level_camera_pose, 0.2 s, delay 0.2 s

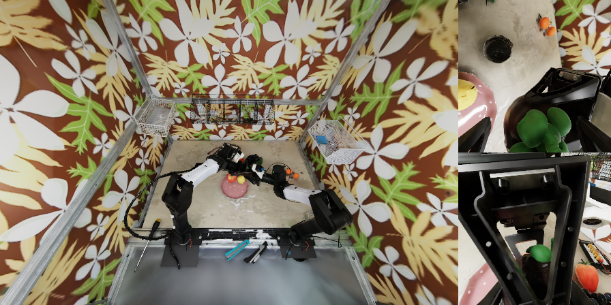R 111 714 430, -91 15 40, 37 -16 91, 57. L 104 710 430, 81 59 -2, 56 -78 -26, 90. Camera 885, 0 77 63, 100 0 0
R528679357409515540537484591057 L526677357581559498556422474090

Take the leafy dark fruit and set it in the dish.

R528679357409515540537484591017 L526678357581559498556422474086
